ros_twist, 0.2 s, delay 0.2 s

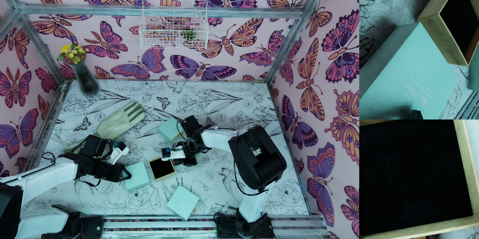R 247 -58 24, -14 53 -83, 97 24 -1, 9. L 180 129 49, 2 -67 -74, -32 -71 63, 0. Camera -93 -48 851, 56 -3 -83, -1 -100 3

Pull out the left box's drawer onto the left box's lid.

right_twist: {linear: {x: 0.002, y: -0.003, z: 0.068}, angular: {x: 0.00, y: 0.00, z: 0.00}}
right_gripper: {position: 0.006}
left_twist: {linear: {x: 0.024, y: -0.023, z: 0.045}, angular: {x: -0.14, y: -0.11, z: -0.03}}
left_gripper: {position: 0.000}
